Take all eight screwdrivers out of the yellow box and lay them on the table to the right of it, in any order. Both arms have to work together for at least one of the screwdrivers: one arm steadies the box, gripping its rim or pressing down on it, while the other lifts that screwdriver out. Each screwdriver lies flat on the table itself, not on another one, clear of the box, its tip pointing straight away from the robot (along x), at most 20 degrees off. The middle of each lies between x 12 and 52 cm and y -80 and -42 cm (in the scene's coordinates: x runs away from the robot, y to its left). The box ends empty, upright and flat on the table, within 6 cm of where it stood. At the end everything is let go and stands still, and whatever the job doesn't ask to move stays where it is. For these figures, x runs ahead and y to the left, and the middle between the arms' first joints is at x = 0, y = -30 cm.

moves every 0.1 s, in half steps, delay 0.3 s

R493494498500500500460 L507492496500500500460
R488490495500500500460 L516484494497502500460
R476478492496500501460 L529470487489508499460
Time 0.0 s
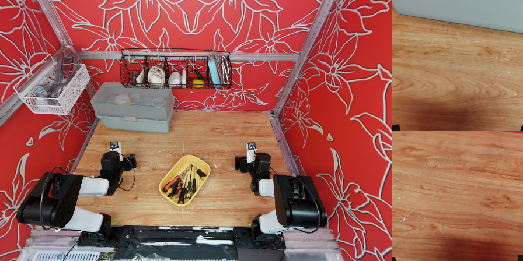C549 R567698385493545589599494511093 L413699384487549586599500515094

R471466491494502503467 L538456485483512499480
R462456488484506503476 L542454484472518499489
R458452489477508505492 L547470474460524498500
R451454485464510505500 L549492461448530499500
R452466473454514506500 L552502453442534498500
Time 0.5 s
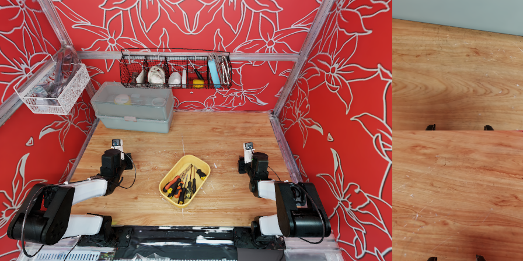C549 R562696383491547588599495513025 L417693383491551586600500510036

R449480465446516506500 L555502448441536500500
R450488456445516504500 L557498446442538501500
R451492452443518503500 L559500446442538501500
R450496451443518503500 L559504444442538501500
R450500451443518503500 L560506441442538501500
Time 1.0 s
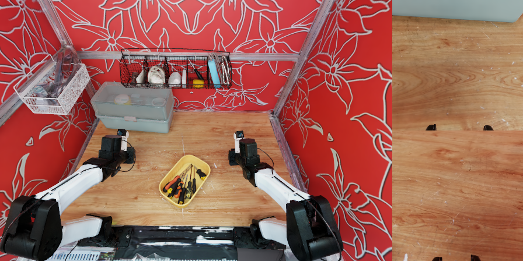C549 R549683383489561578599501514021 L426684381506570572600498494036

R449498449443518503500 L558504439443538500500
R444498450445518501500 L557502441445538499500
R442500450446516503500 L557502441445538499500
R440504449448516502500 L558504439448538499500
R440506446446514503500 L560504438448538499500
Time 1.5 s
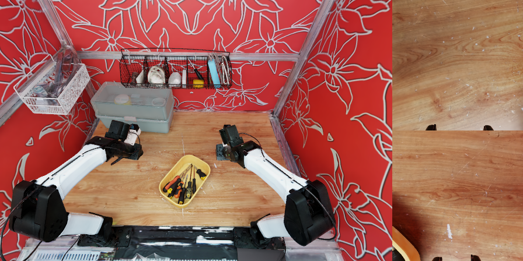C549 R533679377490583554599508507021 L439681376520589542596491472036

R435506446447514504500 L558506436446538497500
R432504446447512504500 L558504439446536497500
R436504447457512504500 L560504438446536497500
R440502449464510502500 L560502435446536497500
R453506454473508500500 L559502434455530498500
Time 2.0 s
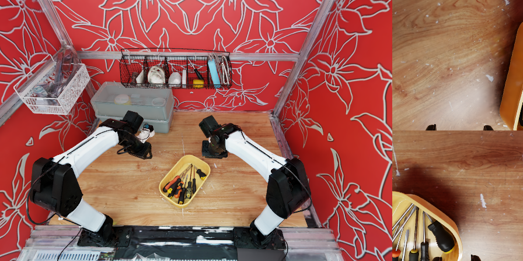C549 R519679372490594531599511500021 L450681372527595513588481457036

R464506466483508499500 L551500437465522500500
R476508476487506498500 L540500443473514500500
R484512482493506498500 L529504455480508499500
R488512489494504500500 L520512466486502499500
R489514494 L517516471487500501500
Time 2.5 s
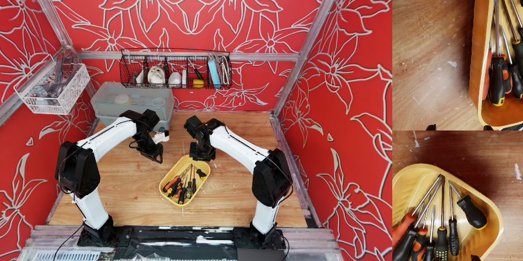C549 R508681366489598516599512495021 L462683365527595487579470447036

R490518495 L514520474487498501500
R493518493 L511518476489498502500
R495522491494502497500 L507522478490498501500
R498522491494500497500 L505524479489498502500
R498524491496500496500 L504526478489500502500
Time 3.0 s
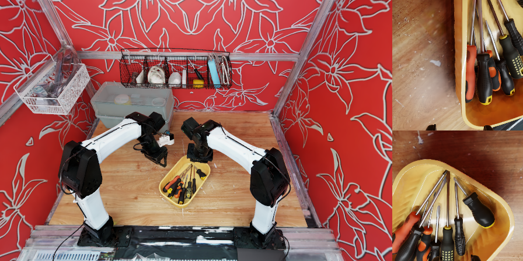C549 R505682365488598516599513493021 L467684362528595484577468445036

R499522493496500496500 L504520480490500501500
R499518493 L504518480490500501500
R500514494 L502514482490500501500
R502512493 L501510480490500501500
R503512492496502496500 L501510480490500501500
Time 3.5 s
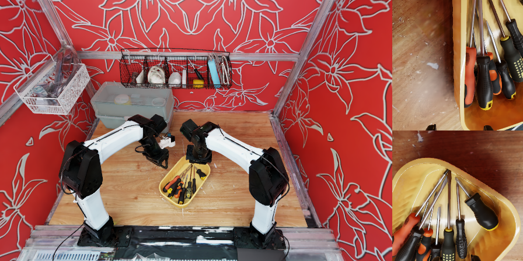C549 R504684365488598516599513493021 L468687361528595483578468446036

R503512492496502496500 L500510479489500502500
R505510493496500496500 L498508480489500502500
R506508495 L497506481490500501500
R504502496 L497506484491498502500
R504500496 L498504489494498503500
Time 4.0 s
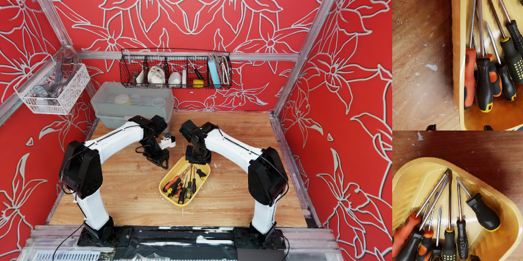C549 R504685365489598515599512493021 L468687361528595483578467446036

R503500497 L497500494
hold
hold
hold
hold
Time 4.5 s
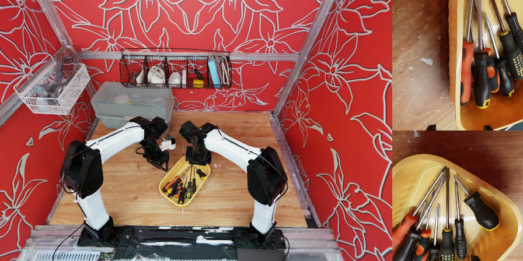C549 R504686364490599514599511493021 L468688359527594480578466448036

hold
R499504501 L501510501
R496508504 L504520499500502500500
R493516504 L506532497501504499500
R490524507500502500500 L510538499501506499500
R488528508 L514542501503506497500
R487528509 L517540504504506496500
R490520509 L515528505507504496500
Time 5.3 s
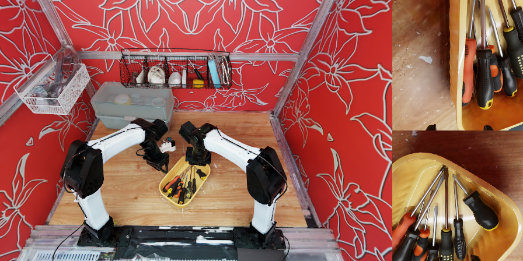C549 R504688364491599513599510493021 L468692357526594477578466448036

R490516509 L515522508507504496500
R490512509504502504500 L514518509507502496500
R491514508 L512520508504502496500
R491514508 L510520505
R493512507 L511520503
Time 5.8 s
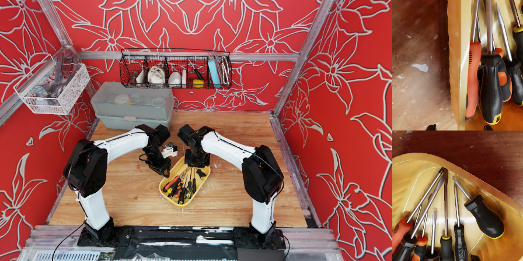C549 R503692364492599513599509492021 L469698356526594477577466446036

R491512508 L511518503
R493512507 L513518502
R493510507 L510514505
R494506505 L508510506
R494504505 L507504507
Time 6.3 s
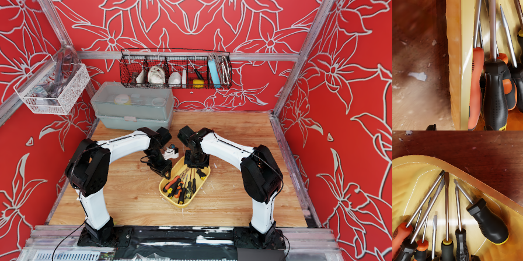C549 R503694364491599513599510492021 L470701356526594477577466446036

R496502504 L505502506
R496502504 L506502503
R497502503 L506502503
R497502503 L506502503
hold
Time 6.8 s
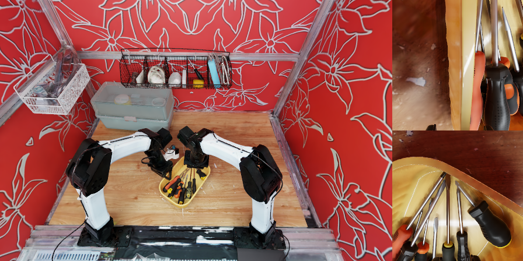C549 R502694365491599513599510492021 L471702356526594477576466445036

hold
hold
L500500500500500500465
L499500499501500501465
L499500499501500501486
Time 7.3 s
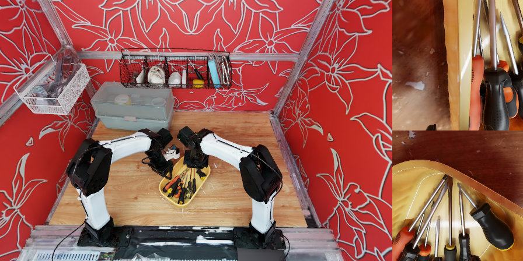C549 R502695365490598514599511492021 L471702356527594478576465445036

hold
hold
hold
hold
hold
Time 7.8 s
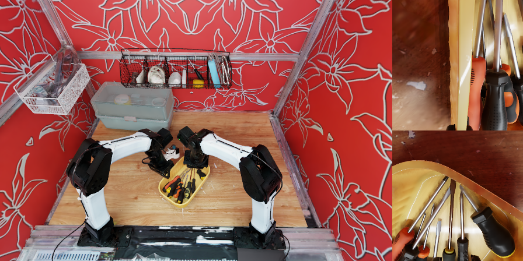C549 R502695365490599514599511492021 L471702356527594479577466446005

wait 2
R497510497500502500491
R495520494500502500491
R489532491500504500495
R485538492500506500500
R483542499501508501500
R486542505503508503500
R488528508504506504500
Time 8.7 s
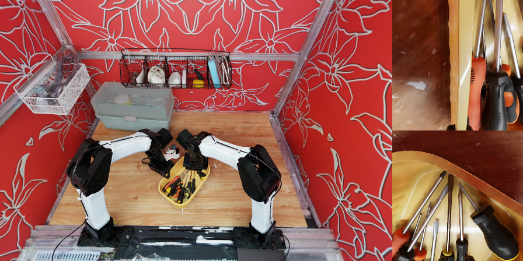C549 R501699363492599513599510491012 L471702356526594479577466446005

R491520511506504503500
R488518514506502503500
R489512512
R494516508
R495514507
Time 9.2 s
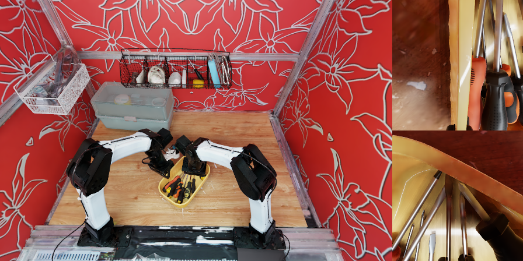C549 R500706363492599513599510488012 L471702356526594479577466446005

R495516507
R495518507
R495514507
R495512507
R495512507
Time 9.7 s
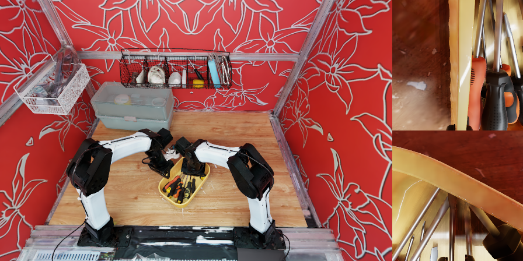C549 R499709363492599514599510488012 L471702356526594479577466446005

R497512506
R498508504
R498502504
R498500504
R497500503
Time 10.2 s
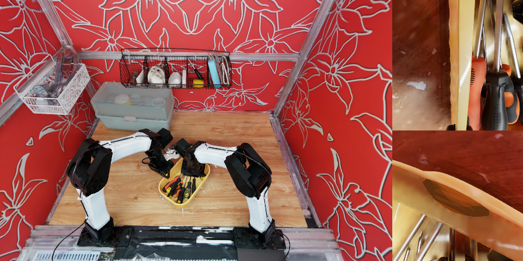C549 R499712364492599514599510488012 L471703356526594479577466446005

hold
hold
hold
hold
R500500500500500500487
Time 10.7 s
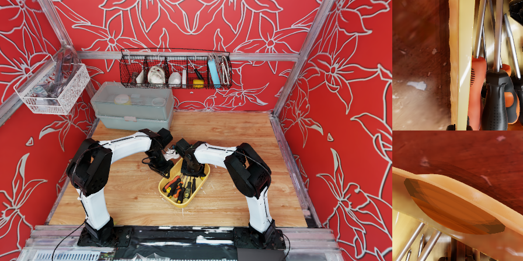C549 R499712364491599515599511488012 L471703356526594479577466446005

R500500500500500500487
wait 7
R500494500
R497488500
R494476500
R492464500
R486446502
R481432506
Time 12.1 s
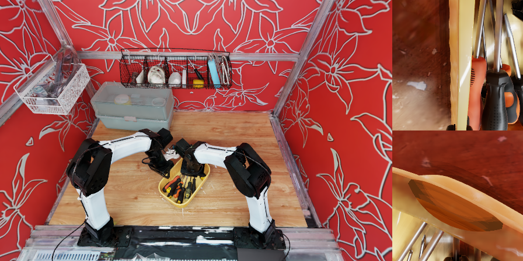C549 R499712364491599515599511488004 L471703356526594479577466446005

R481422506
R484416503
R490412501
R494406497
R510400496
